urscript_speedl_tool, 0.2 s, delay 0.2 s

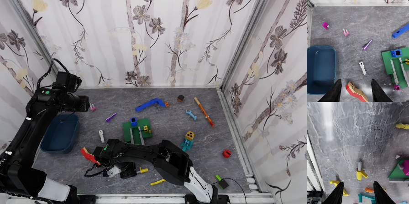R -102 836 264, 27 96 5, -24 1 97, 45. L -337 619 490, -1 85 52, 100 0 1, 45. Camera 903, 0 77 64, 100 0 0

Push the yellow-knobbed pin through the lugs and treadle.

speedl(in_tool([0.010, 0.004, 0.070, -0.06, -0.01, -0.01]), a=5) # right
rq_move(170) # right
speedl(in_tool([0.000, 0.000, 0.000, 0.00, 0.00, 0.00]), a=5) # left
rq_move(128) # left
